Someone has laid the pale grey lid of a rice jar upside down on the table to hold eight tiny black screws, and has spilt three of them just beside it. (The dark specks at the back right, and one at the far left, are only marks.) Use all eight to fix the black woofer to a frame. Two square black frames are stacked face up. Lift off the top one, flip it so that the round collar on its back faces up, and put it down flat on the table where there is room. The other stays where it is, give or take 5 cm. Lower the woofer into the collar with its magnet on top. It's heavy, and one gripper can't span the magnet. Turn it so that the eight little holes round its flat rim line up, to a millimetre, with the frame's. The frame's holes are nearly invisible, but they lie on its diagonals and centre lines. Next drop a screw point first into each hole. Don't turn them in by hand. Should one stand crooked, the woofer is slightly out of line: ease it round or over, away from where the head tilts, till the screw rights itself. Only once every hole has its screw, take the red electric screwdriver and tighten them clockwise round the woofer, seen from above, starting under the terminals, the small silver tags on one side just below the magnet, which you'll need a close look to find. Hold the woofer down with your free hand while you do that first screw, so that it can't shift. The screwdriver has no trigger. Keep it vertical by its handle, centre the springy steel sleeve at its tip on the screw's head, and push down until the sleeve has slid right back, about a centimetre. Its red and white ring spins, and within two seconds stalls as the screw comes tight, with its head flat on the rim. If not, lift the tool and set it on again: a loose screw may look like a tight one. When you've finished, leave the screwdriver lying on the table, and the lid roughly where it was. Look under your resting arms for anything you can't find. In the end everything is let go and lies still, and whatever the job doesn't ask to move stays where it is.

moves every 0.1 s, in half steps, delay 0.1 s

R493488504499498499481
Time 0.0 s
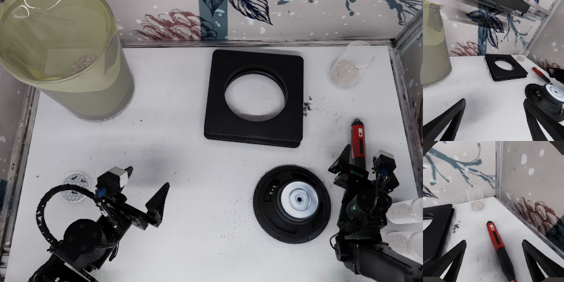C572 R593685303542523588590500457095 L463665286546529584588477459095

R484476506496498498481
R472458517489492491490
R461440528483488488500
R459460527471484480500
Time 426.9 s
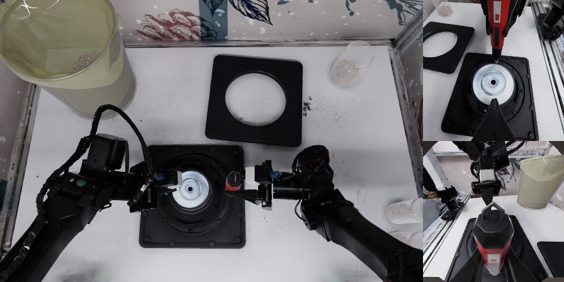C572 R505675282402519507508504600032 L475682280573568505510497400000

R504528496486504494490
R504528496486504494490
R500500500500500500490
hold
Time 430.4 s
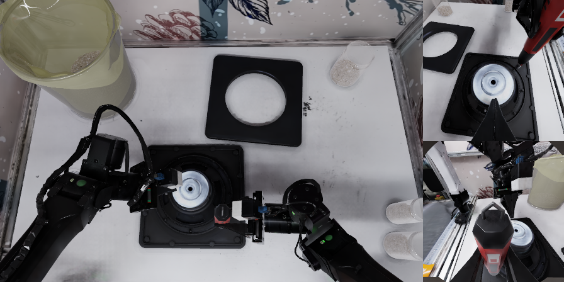C572 R498670264403522505507507600032 L475682280573568505510497400000

R494474505515498511490
R494474505515498511490
R496474504514498509490
R494474503514498509490
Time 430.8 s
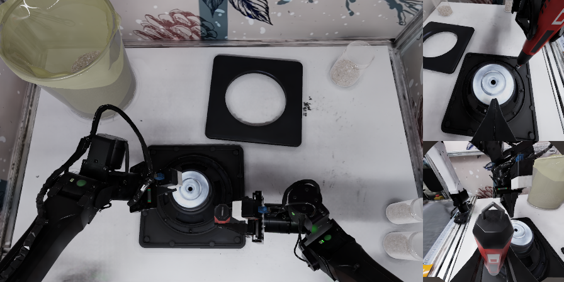C572 R498671264402521506507506600032 L475682280573568505510497400000

R496476501512498508490
R497480500510498507490
R497486500507498505490
R499492499
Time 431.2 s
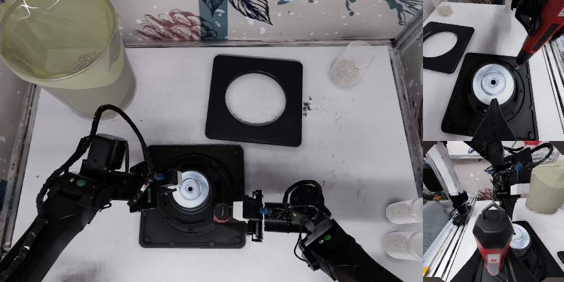C572 R498668264402518507507502600032 L475682280573568505510497400000

R500496497
hold
hold
hold
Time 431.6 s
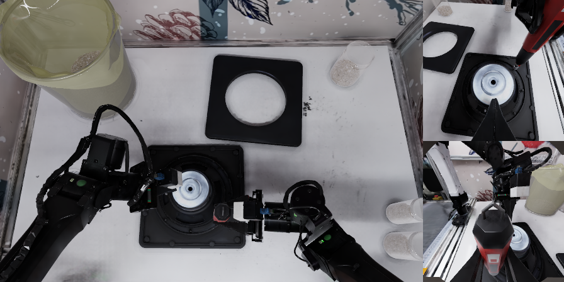C572 R498668264402517506507501600032 L475682280573568505510497400000

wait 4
R500506500
R499514501
R499520501
R499526501
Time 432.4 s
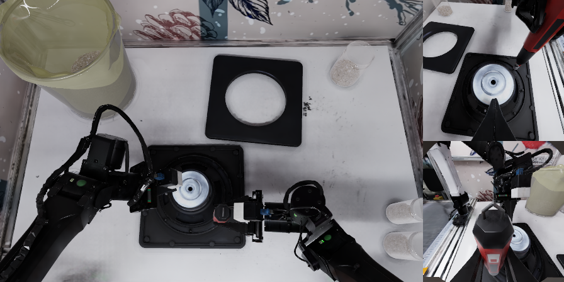C572 R498667264402517506506500600032 L475682280573568505510497400000

R501542499493502495490
R504548499489502491490
R504540499490504493490
R503538500490504493490
